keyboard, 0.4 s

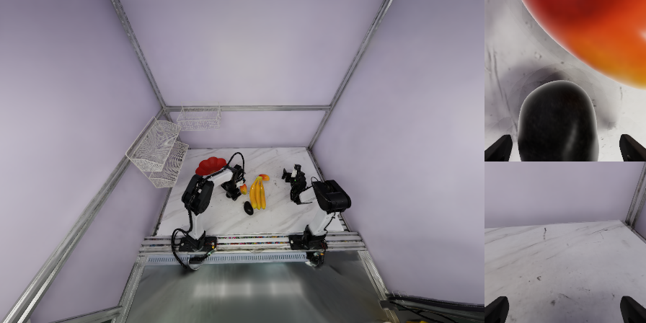R 350 779 567, 9 19 98, 100 0 -9, 94. L -75 847 419, -5 100 -5, 64 -1 -77, 89. Camera 872, 0 77 64, 100 0 0

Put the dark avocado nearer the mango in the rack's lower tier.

L> x79
